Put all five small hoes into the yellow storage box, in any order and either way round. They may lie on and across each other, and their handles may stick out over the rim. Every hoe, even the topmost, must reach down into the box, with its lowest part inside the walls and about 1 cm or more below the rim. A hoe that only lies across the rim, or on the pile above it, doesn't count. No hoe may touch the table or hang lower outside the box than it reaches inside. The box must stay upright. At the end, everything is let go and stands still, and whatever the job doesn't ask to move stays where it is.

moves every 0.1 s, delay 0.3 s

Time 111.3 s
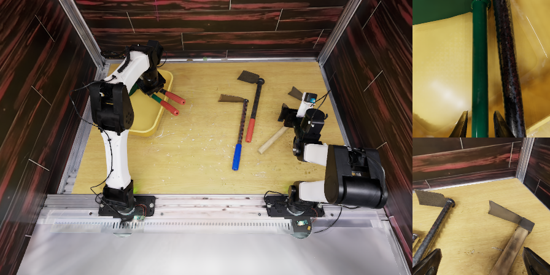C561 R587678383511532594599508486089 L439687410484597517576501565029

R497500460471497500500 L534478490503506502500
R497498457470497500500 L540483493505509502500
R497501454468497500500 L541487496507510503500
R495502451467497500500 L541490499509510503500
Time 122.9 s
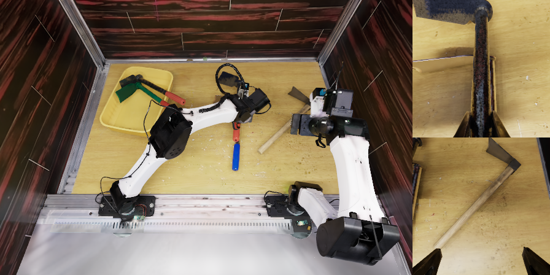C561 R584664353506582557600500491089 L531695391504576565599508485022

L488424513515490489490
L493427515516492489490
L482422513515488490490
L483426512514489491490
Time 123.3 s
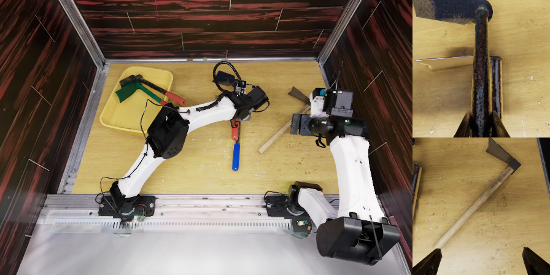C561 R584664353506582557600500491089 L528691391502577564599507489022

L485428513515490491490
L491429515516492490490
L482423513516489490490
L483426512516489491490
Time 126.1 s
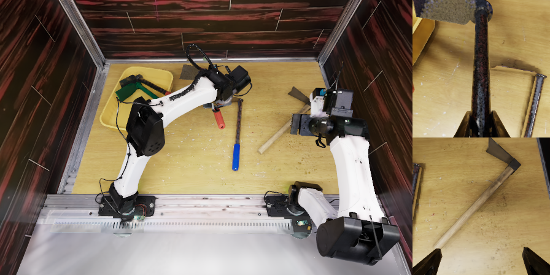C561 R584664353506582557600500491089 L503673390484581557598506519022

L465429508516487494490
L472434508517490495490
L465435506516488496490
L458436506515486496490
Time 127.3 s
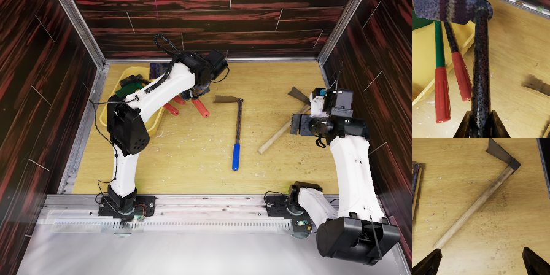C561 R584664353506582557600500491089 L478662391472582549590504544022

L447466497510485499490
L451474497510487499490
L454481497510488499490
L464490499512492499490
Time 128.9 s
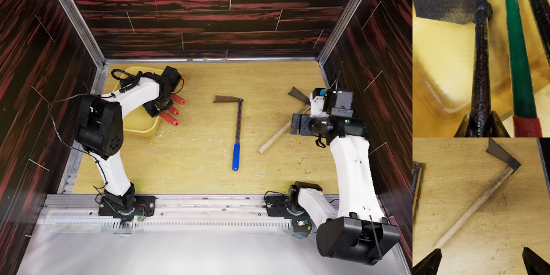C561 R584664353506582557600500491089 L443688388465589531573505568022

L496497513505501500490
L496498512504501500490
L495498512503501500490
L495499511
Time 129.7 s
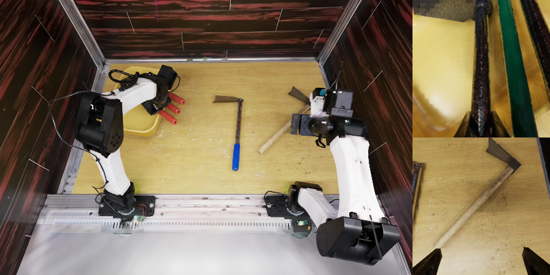C561 R584664353506582557600500491089 L441690393466587535573501568022

L500495504
L500495504
L500495504
L501495504
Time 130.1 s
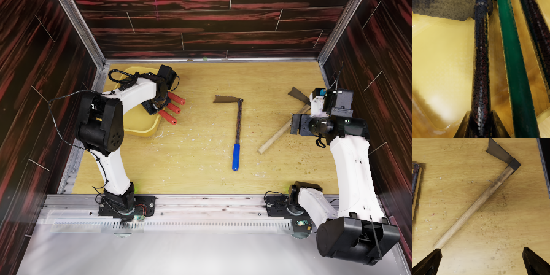C561 R584664353506582557600500491089 L440691394466587535573501568022

L501495503
L501495503
L501495503
L501496503
L501496503
L501496503
L501496503502500500514
L501496502502500500508
L501496502502500500506
L501496501
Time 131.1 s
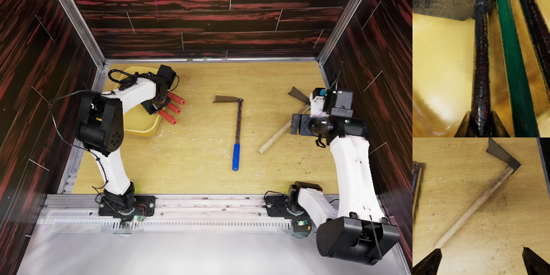C561 R584664353506582557600500491089 L440691394467587535574501568022

L500497500
L500497499
L500497499
R501504506500505500500 L500482499
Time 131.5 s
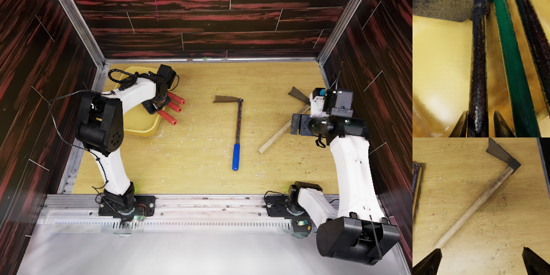C561 R584664353506582557600500491089 L441691395467587537574500567029

R502509512500509500500 L499467499
R503510513500509500500 L499466499
R505513516500513500490 L504462496500501500500
R508513519501516500490 L508463491498502501500
R508513521502517500494 L510466488496503502500
R510516526502521499494 L521472485496506502500
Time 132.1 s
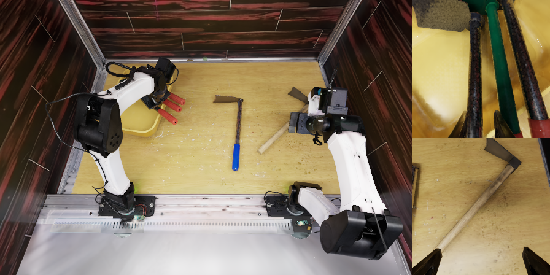C561 R584667356508583555599500486087 L441682397468586539574497567029

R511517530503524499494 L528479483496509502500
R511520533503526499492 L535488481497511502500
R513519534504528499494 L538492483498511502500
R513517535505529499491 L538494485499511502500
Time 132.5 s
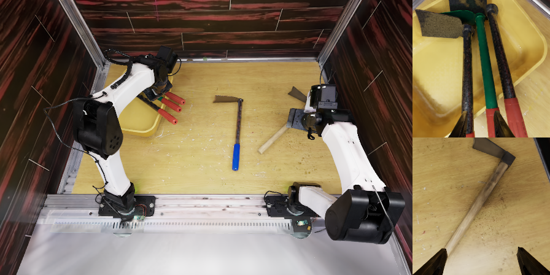C561 R586673362515585551596500472076 L447671397470586542577496563029

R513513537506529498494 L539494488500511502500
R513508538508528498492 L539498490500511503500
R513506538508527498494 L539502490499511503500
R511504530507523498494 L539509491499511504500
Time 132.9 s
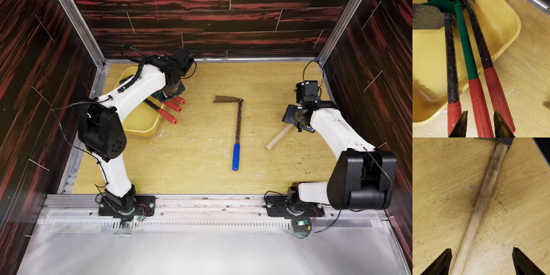C561 R588684370527587542587497450065 L461667392476586545585496552029

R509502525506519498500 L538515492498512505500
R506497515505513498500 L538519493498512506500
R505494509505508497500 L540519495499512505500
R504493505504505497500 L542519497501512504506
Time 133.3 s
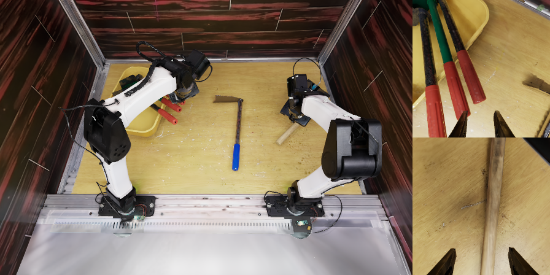C561 R591689380537586537573498432056 L475665389484585550591493540029

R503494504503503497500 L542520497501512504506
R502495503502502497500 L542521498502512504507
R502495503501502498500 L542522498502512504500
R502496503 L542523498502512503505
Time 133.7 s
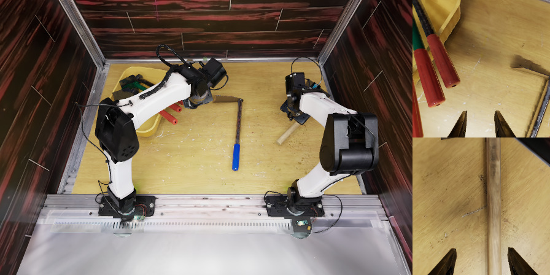C561 R592689382539584536568500427056 L487668386489585551596496529031

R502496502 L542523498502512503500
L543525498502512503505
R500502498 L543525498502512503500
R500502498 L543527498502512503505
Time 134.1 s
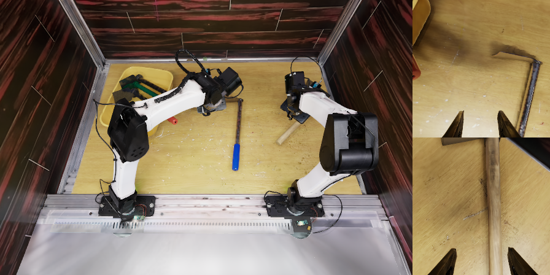C561 R592688383541583538567501426056 L502673383496585553599496514039

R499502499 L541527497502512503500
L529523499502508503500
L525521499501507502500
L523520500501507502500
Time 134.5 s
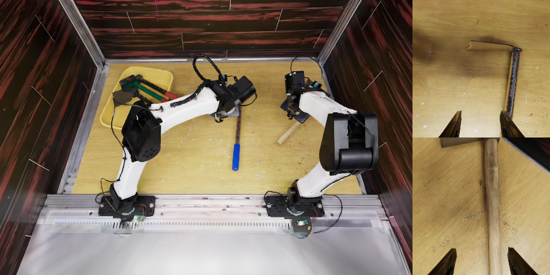C561 R593688383542583537566500425056 L515678380502584555600497501044

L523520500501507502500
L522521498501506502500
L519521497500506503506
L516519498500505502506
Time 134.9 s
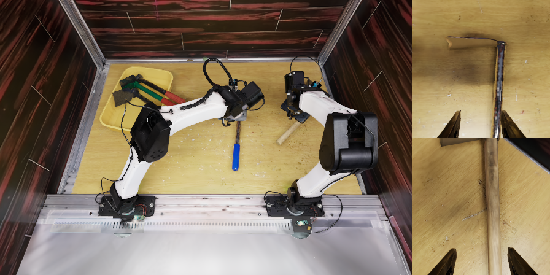C561 R593688383542583536567499425056 L522681380505583555600497494045

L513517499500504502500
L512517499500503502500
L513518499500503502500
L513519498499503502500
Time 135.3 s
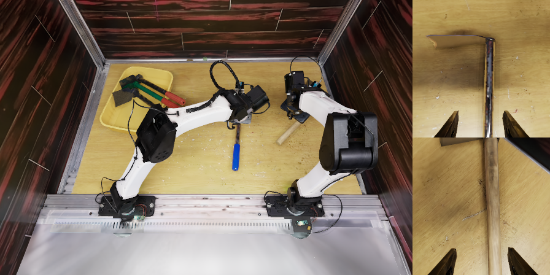C561 R593688383542583536567499425056 L528683379508583556599498489050

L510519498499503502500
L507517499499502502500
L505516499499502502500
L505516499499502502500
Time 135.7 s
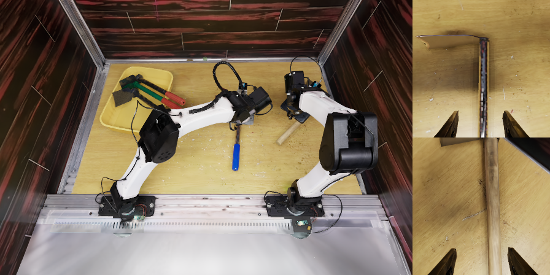C561 R593688383542583537567499425056 L530684378510582556599498486050

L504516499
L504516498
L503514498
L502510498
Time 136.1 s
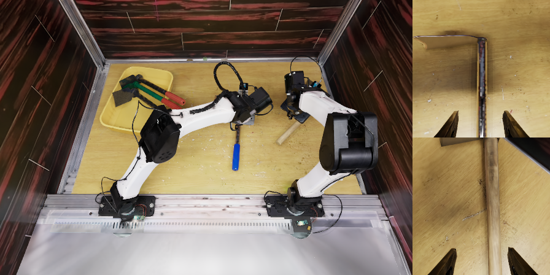C561 R593688383542583537567499425056 L531685379510582556599498485050

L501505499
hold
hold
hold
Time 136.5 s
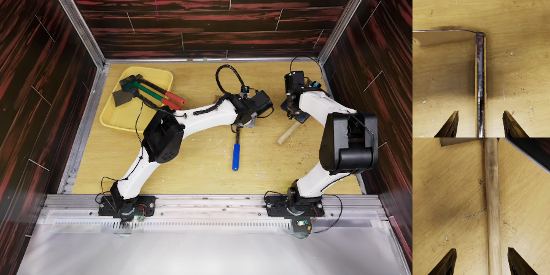C561 R593688383542583537567499425056 L532689378509583556599500484050

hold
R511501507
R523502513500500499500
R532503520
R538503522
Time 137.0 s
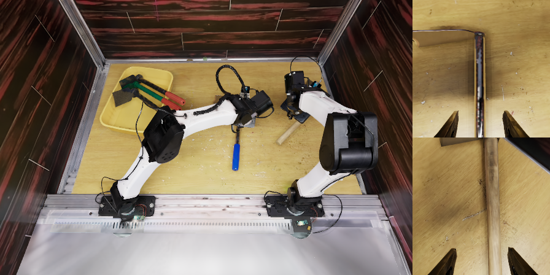C561 R593688383542583537567499425056 L533689378510583556599499484050

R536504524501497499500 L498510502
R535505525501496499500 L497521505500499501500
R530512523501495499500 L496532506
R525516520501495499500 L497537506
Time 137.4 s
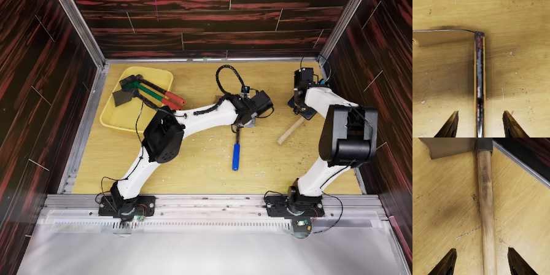C561 R601689387543583535564499423056 L533689378510583556599499484050

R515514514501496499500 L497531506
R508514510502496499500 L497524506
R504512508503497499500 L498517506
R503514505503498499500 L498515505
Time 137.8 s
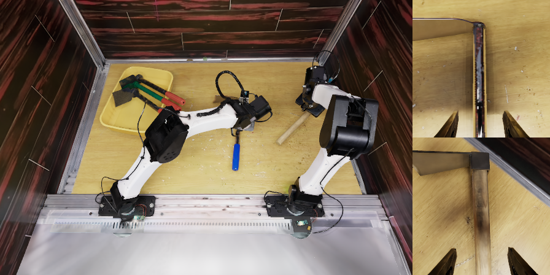C561 R612694393543584534565498424056 L533697378509583555599500483050

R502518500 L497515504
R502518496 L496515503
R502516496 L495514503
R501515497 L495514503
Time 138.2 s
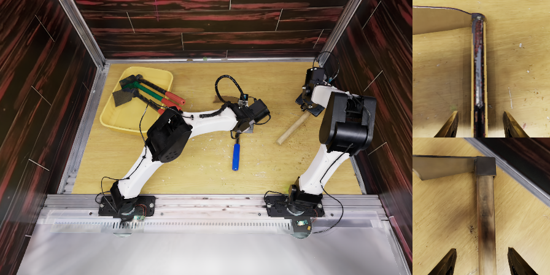C561 R613696396543582538566499425056 L533701379510582556599499483050

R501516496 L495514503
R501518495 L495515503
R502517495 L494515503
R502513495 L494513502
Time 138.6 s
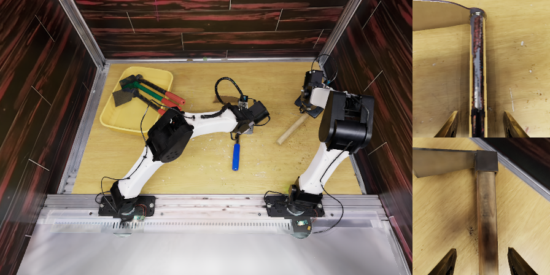C561 R613699396543582538566500425056 L533703379511582556599499483050

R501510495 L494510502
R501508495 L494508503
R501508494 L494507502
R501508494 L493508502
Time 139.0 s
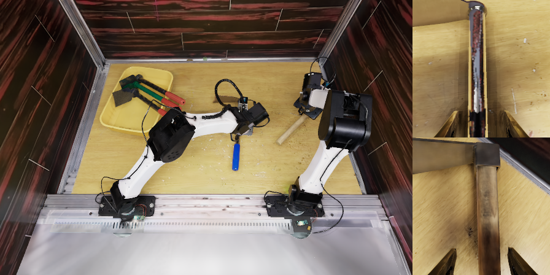C561 R613702396543582538566500425056 L533705379511582556599499483050

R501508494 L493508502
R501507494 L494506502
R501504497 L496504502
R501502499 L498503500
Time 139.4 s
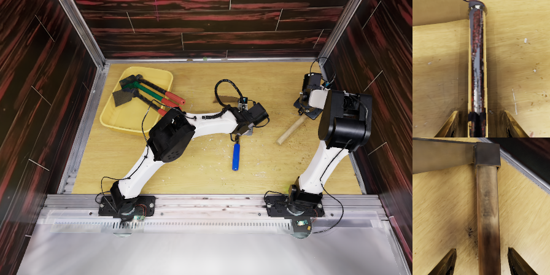C561 R613702396543582538566500425056 L533706379510582556599499483050

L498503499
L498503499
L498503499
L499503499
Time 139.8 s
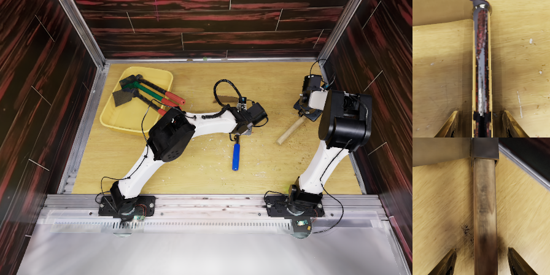C561 R613704395543582537567499426056 L532706380510582556599499484050

L498503499
L498503499
L498503499
L498503499
L499503499
L498505499499500502477
L498506499499500502477
R501500499500500500460 L499506498499500501460
R500500500500500500460 L500506497498500501472
R500500500500500500462 L499506497498501501481
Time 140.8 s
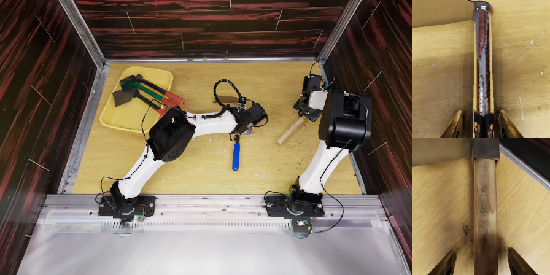C561 R613704395543582537567499426056 L532706380509582557599500484035

R500500500500500500476 L499506497498501501481
R500500500500500500476 L499506497498501501481
R500500500500500500476 L499506497
R499484500 L499489497
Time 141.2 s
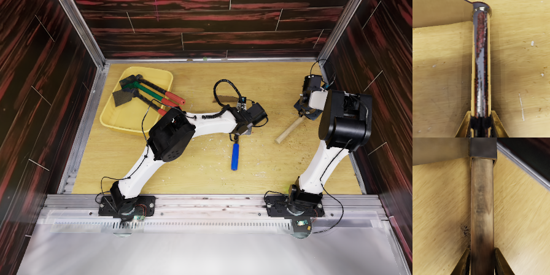C561 R613704395543582537567499426024 L532706381509582557599500485020

R499468500 L499472497
R491456498 L496450497498499501490
R483446497 L494427499498498499490
R477450499503500499490 L487420502500495497490
R482456506507500498490 L491426507504495494490
R483462508509501497490 L485424509506492492490
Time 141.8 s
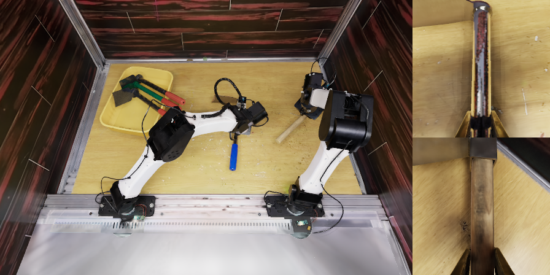C561 R612702393541585533567496426024 L530705379505585553599504484020

R493467509509503497490 L492426511508493490490
R499467510510504496490 L500426512510494488490
R503467512511504496490 L507428513512496487490
R497465513512504495490 L502422514512495486490
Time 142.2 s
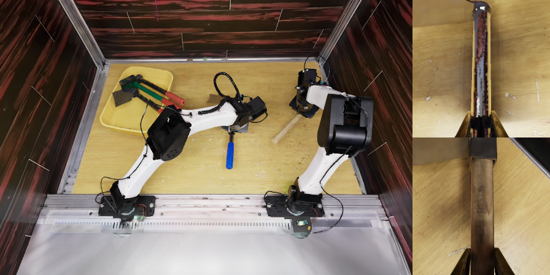C561 R604698391538587530570494429024 L524701377497589546598510486020

R498465513512503495490 L503424513512495487490
R499465514512503495490 L504425514512495486490
R503465513512503495490 L507429515513496486490
R492467510512504495490 L495426514512493487490
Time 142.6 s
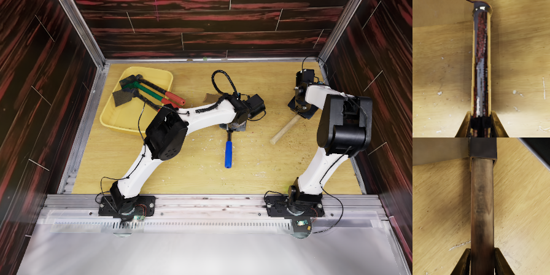C561 R602698390538588529570494428024 L522698377495589545599511488020

R492467510512504495490 L496428514511493487490
R494467511512503495490 L497430514512494487490
R488470507511504496490 L489427514511491487490
R479471504510504495490 L479426512510489488490
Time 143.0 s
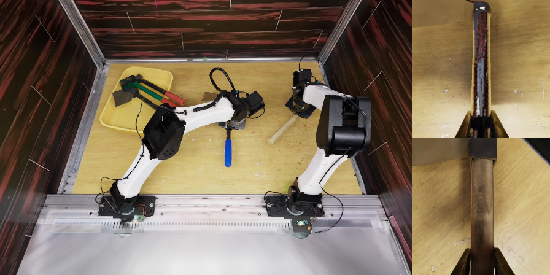C561 R599697390538588530570494429024 L520695377495590544599510491020

R483472503510504495490 L481429511510490489490
R476472503510503496490 L474429511510488489490
R476473501510505496490 L469432509509487490490
R471473499510506495490 L462433507508486491490
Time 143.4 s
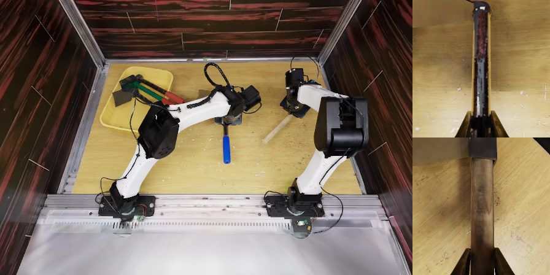C561 R593696390538587531571495429024 L515690379493590543600509497020

R466473498510505496490 L458433508507485491490
R465473499510505496490 L456433508507484491490
R467472500510506496490 L456436506508484491490
R468471502511507496490 L455440504507484492490
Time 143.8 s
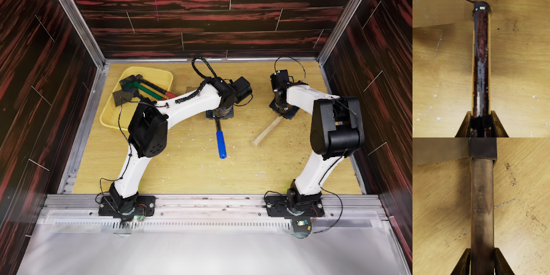C561 R581696388538587532572494431024 L506684380490591541599508508020

R467472505511507496490 L453443502507485493490
R467476504510507496490 L453445503507485493490
R467481502509506495490 L453448503507485494490
R468482500508506495490 L453449502507485494490
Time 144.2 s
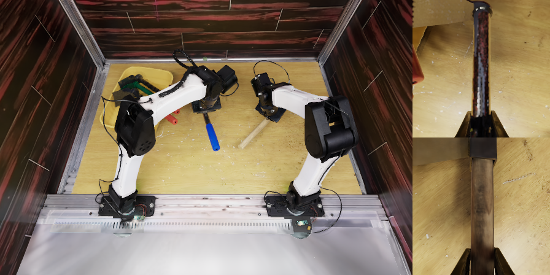C561 R569695385537587533573495432024 L494677382486592538598507521020

R467481500508506495490 L453452502507485494490
R467480501508506495490 L452455500507486494490
R467479501509506495490 L451457500507486495490
R468480499508505495490 L452459500508486495490
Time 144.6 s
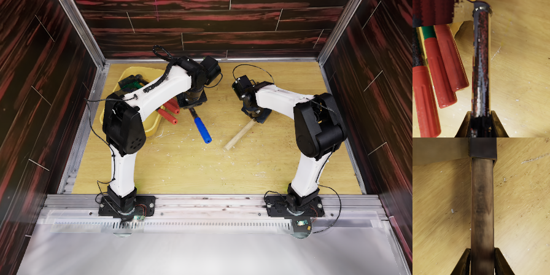C561 R553694384537587534573496432024 L478673383480593531593507537020

R469481498508505495490 L453461501508487496490
R469481498508505495490 L453463501508487496490
R470485498508505494490 L453466501508488496490
R470489498508504494490 L453468501508488497490
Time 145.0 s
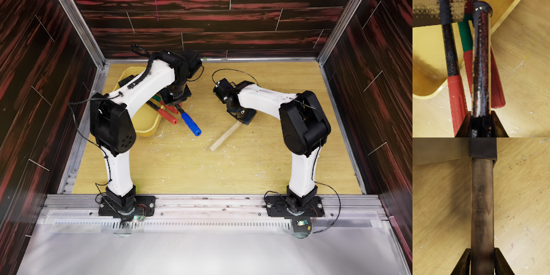C561 R538693382536586535573497431024 L463671384477594524586508550020

R480500500508504494490 L456474500509490497490
R491509501507504494490 L460479501509492498490
R502512504507504494490 L470490502510496498490
R505512508508503495490 L479497507511499497490
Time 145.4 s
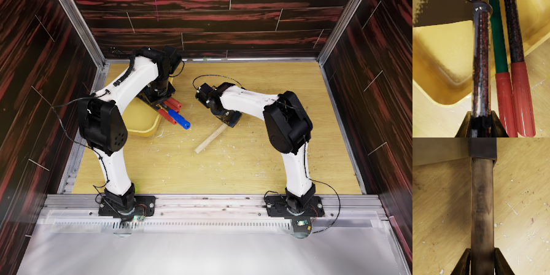C561 R525695380536586535572498431024 L448672385475595517578509562020

R507509508509502495490 L488504511511501495490
R508508507508502495490 L492506515511502494490
R508504505506501495490 L495505519511502493490
R507502503504501495490 L498504520510501493490
